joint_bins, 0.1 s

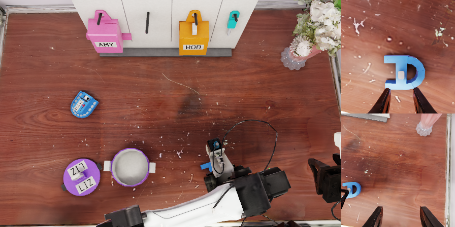R joints -32 49 62 -72 -26 -36, 200 -348 237, 62 10 -78, 15 -99 0, 49. L joints -74 141 132 -81 -15 -91, 174 -137 64, 24 9 -97, 30 -95 -2, 32. Camera 159 2 859, 24 -1 -97, -2 -100 1

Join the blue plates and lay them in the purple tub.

128 128 128 128 128 128 134 128 128 124 132 128 129 85
